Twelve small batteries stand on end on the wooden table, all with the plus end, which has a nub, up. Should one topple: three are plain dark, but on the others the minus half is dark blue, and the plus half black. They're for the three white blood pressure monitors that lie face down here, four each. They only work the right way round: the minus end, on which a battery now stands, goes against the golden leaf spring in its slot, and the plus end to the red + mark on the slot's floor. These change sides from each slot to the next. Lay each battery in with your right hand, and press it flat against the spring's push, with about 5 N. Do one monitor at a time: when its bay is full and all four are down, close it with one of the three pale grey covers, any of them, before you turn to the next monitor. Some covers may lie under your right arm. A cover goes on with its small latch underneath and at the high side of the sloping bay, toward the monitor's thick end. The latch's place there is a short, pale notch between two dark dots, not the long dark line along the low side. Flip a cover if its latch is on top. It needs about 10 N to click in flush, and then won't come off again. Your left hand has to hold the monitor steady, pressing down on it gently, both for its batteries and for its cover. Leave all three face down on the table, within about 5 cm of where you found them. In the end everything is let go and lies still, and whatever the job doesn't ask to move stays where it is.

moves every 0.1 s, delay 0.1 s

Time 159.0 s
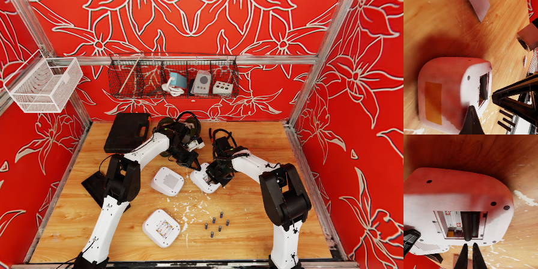C548 R506708366460591508566534433004 L497703379567571477554433449000

R496503505 L493522500499499507500
R496503505 L492522500498499507500
R497503505 L492523500498499507500
R497502505 L493522500499499507500
R498501504 L493522500499499507500
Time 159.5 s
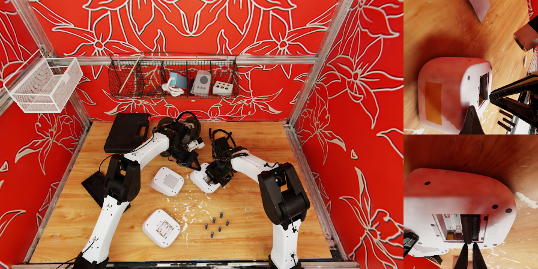C548 R506708366461592507566534433004 L497703379567571477554433449000

R499500503 L493522500499499507500
R499500501 L492522500498499507500
L492523500498499507500
L493522500498499507500
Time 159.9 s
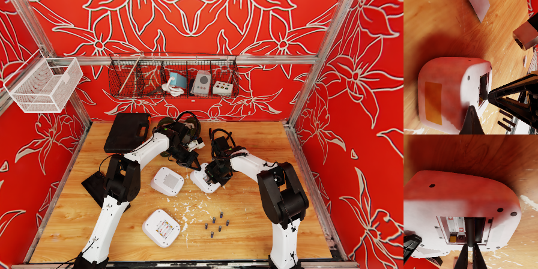C548 R505709367461592508566534433004 L497703379567571477554433449000

L493522500499499507500
R500502500 L493522500499499507500
R499504501499500499500 L493522500499499507500
R500512500498500498500 L492522500498499507500
R502516499497500497500 L492523500498499507500
R503519497497500496500 L493522500499499507500
R504523496496500496500 L493522500499499507500
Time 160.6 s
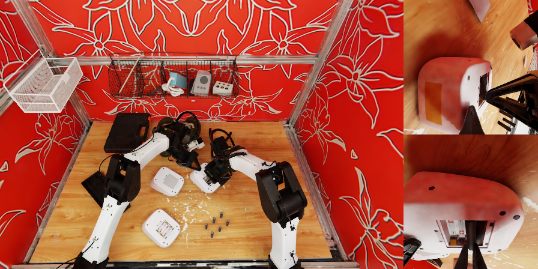C548 R505709367462592508566533433004 L497703379567571477554433449000

R505525496496500495500 L493522500499499507500
R506528495496500495500 L492522500498499507500
R507531495496500494500 L492523500498499507500
R507533494496500494500 L492522500498499507500
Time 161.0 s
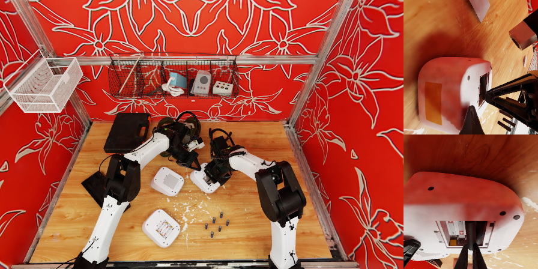C548 R505709367462592507567532433004 L497703379567571477554433449000

R508536494496500493500 L493522500499499507500
R508536493496500493500 L493522500499499507500
R508536493496501493500 L493522500499499507500
R508536493496501493500 L492522500499499507500
R509536493496500493500 L492522500498499507500
R509536493496500493500 L492523500498499507500
R509536493496500493500 L493522500498499507500
R508535493495500493500 L493522500499499507500
R509531491495500493500 L493522500499499507500
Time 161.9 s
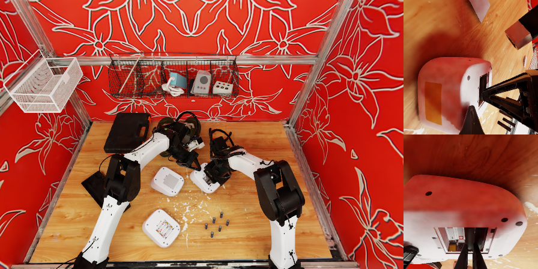C548 R505711368462592507567532433004 L497703379567571477554433449000

R509531491495500493500 L493522500499499507500
R505514495498500497500 L492522500499499507500
R501496499500500500500 L492523500498499507500
R502492499 L492522500498499507500
R502488498 L493522500498499507500
R503485496506495501521 L493522500499499507500
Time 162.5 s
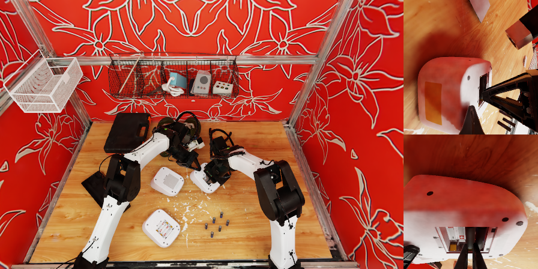C548 R505710368462592507567532433004 L497703379567571477554433449000

R504483493512490501521 L493522500499499507500
R506481488517485502512 L493522500499499507500
R507478486521482502500 L492522500499499507500
R506479487524480503500 L492522500498499507500
